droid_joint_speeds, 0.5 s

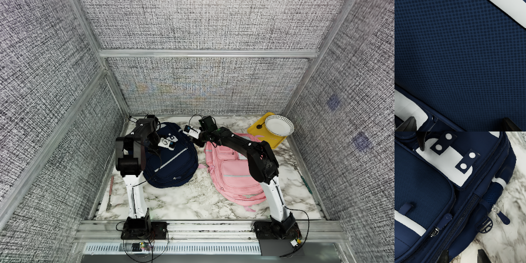R joints 36 132 107 -22 -16 -34, 461 91 102, 38 62 -69, 92 -31 23, 26. L joints 2 125 98 -61 11 105, 423 281 44, 2 -19 -98, -97 23 -7, 76. Camera -127 65 886, 64 0 -77, 0 -100 0

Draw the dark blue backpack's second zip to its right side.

[0.18, -0.09, -0.04, -0.26, 0.11, -0.15, 0.72, 0.00, 0.00, 0.00, 0.00, 0.00, 0.00, 0.17]
